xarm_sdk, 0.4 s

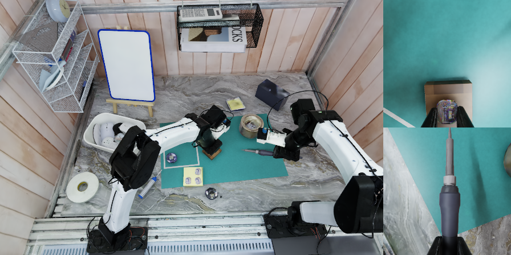R 225 -271 122, 11 26 -96, 93 -38 0, 15. L 315 -52 39, 18 -27 -95, -79 -61 2, 20. Camera -141 43 871, 56 -2 -83, -7 -100 -2
right.set_servo_cartesian([224.6, -270.6, 121.9, 179.8, -16.2, 67.9])
right.set_gripper_position(142)
left.set_servo_cartesian([315.1, -51.8, 39.3, 178.5, -18.9, -52.1])
left.set_gripper_position(189)

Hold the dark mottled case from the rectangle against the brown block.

right.set_servo_cartesian([224.5, -270.3, 121.8, 179.8, -16.2, 67.9])
right.set_gripper_position(2)
left.set_servo_cartesian([311.1, -50.4, 31.1, 179.6, -17.2, -52.0])
left.set_gripper_position(77)
